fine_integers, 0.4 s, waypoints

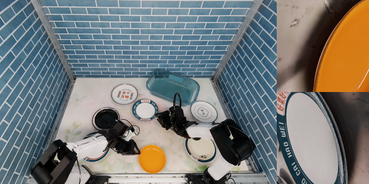R 355 -76 56, 60 54 -60, -45 -40 -80, 32. L 140 62 49, -14 -68 -72, -15 -70 70, 31. Camera -121 60 890, 63 -1 -77, -1 -100 1
35537,-7629,5632,-20521,9195,-4607,3155,13981,6238,4873,23608,-2491,-941,3133

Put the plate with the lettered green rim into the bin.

36343,-6797,3191,-20633,9180,-4687,3188,14009,6247,4856,23614,-2487,-938,3246
